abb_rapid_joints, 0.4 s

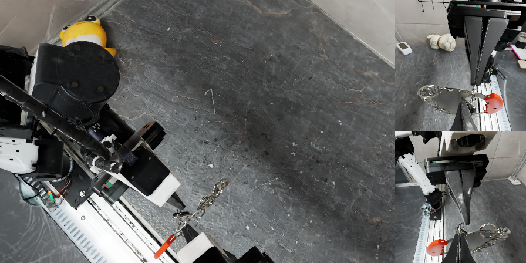R joints 53 58 69 -37 -27 -13, 126 -14 358, 12 92 -38, 99 -13 0, 1. L joints -43 58 68 -40 39 20, 140 33 345, 5 -92 -39, -100 -6 1, 0. Camera 145 -2 750, 19 18 -97, 70 -71 0
T_ROB_R: MoveAbsJ [52.7,57.7,69.2,-37.5,-27.4,-12.5], vmax, fine, tool0;
T_ROB_R: g_MoveTo 1.0;
T_ROB_L: MoveAbsJ [-43.1,57.6,67.6,-40.3,39.2,20.4], vmax, fine, tool0;
T_ROB_L: g_MoveTo 0.0;

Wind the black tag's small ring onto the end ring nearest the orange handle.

T_ROB_R: g_MoveTo 0.0;
T_ROB_L: MoveAbsJ [-44.7,59.8,68.7,-40.0,39.2,21.3], vmax, fine, tool0;
T_ROB_L: g_MoveTo 0.2;
